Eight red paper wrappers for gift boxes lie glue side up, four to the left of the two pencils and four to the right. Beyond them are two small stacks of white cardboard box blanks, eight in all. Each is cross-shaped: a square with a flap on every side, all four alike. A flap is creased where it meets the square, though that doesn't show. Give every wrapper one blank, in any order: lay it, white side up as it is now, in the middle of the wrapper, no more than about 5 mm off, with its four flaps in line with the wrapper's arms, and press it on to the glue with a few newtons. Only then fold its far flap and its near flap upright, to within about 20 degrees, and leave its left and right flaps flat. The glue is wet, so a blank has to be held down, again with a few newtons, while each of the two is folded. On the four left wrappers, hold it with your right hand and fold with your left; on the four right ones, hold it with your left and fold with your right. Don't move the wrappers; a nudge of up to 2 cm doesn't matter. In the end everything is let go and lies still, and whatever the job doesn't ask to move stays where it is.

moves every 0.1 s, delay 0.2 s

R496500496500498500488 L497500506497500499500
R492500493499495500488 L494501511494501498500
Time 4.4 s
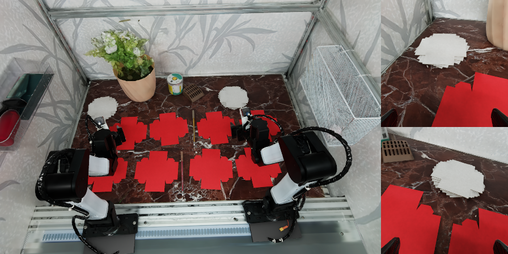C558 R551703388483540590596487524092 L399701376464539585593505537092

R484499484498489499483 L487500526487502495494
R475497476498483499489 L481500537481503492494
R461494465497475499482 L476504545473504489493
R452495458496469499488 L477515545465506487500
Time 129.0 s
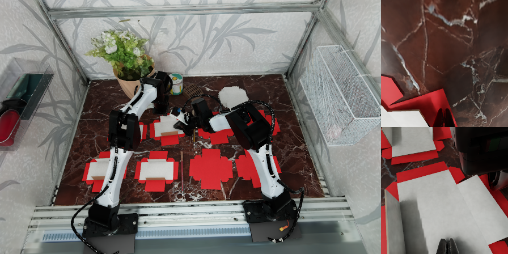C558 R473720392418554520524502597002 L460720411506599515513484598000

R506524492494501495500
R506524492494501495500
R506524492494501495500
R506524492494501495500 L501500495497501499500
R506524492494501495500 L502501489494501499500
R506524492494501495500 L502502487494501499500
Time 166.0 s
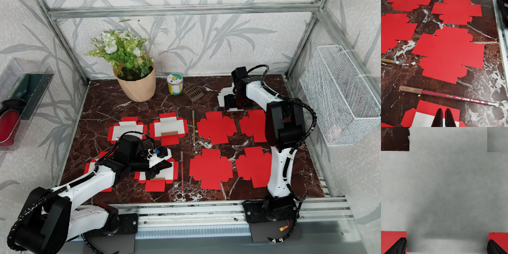C558 R546706406497595532600501505079 L474698332582554519522501402002

R468484435509507502500
R467485434509508502500
R467488432508509502500
R469491432507510502500
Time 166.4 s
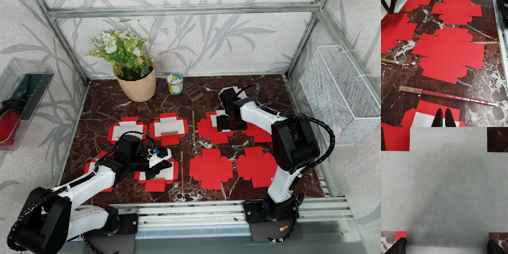C558 R535707378498596530600500506079 L474698332582554519522501402002

R471493431506511502500
R476494435505512501500
R479495438504512501500
R484497448504513500500
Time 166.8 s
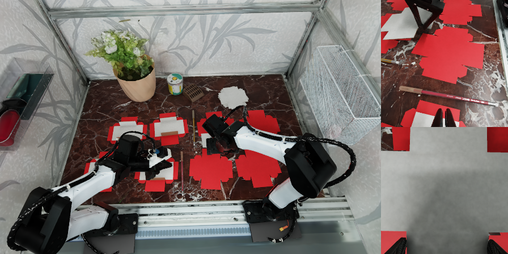C558 R523707351497595531600501506079 L474698332582554519522501402002

R487498454504513500500
R493502468504512500500
R497506478504511500500
R502511492504509499500
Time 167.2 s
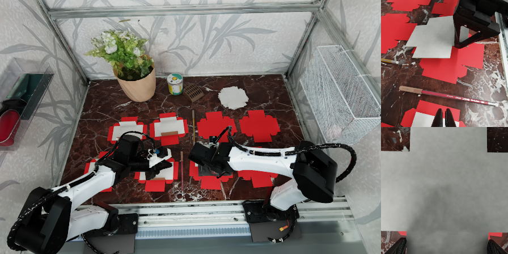C558 R515708330498595531600501503079 L474698332582554519522501402002

R503513501505507499500
R501509506505505500500
R498504508506503501500
R496499509506502501500
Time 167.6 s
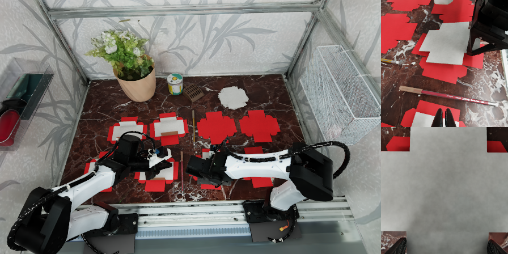C558 R516712325501595530600500496079 L474698332582554519522501402002

R497498508506501500500
R498497508505501500500
R499497507505500499500
R499497507505500499500
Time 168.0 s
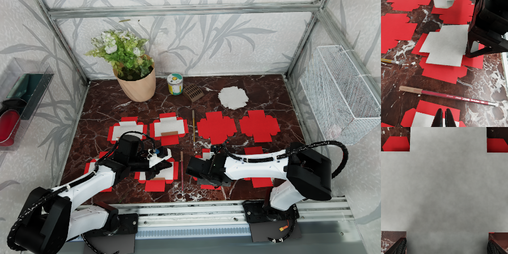C558 R516713325501595531600501494079 L474698332582554519522501402002

R499497507505500499500
R499497506504500499500
R499497505503500500500
R499497503
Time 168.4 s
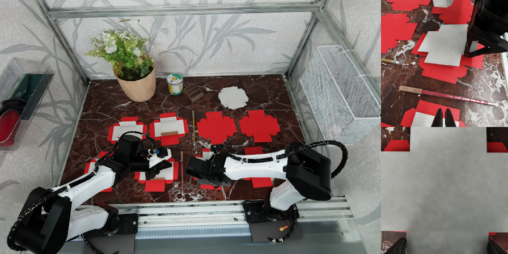C558 R516713326501594533600501494079 L474698332582554519522501402002

R498498502
R498498501
R498498500
R498498500
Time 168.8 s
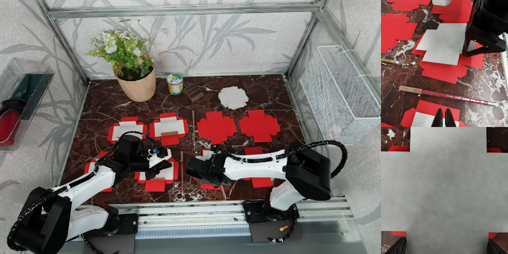C558 R516713327502594535600500494079 L474698332582554519522501402002

R498499500
R498499500
R498499500
R498499500
R498499500
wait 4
R499501497498501499500
R497502494497502499500
R498507495497502499500
R502513495497502498500
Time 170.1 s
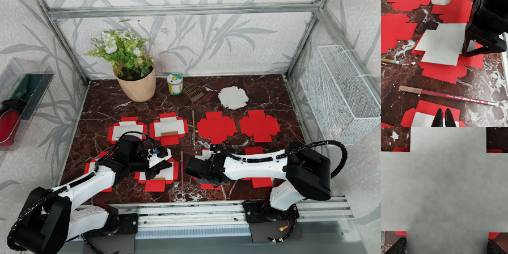C558 R515712327501594535600502494079 L474698332582554519522501402002

R504516496496502498500
R505516497496501499500
R505515496493501499500
R507514495491501499500
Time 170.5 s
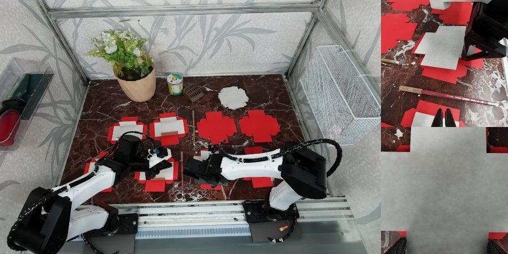C558 R513714327501594535600501494079 L474698332582554519522501402002

R507513495488501498500
R507512495486500499500
R505512494488499499500
R503511494490498499500
